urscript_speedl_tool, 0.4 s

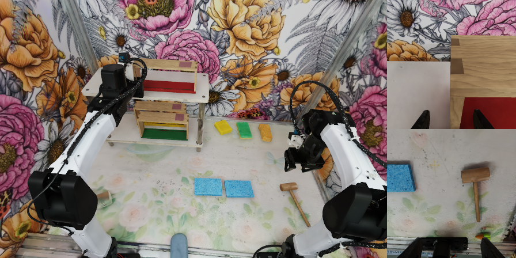R 399 592 378, 0 100 -1, 100 0 -1, 62. L -209 399 639, 5 21 98, 100 0 -5, 46. Camera 790, 3 72 69, 100 -4 0

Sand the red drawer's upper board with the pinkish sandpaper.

speedl(in_tool([0.000, 0.000, 0.000, 0.00, 0.00, 0.00]), a=5) # right
rq_move(87) # right
speedl(in_tool([-0.018, -0.004, -0.174, 0.00, -0.02, 0.00]), a=5) # left
rq_move(132) # left
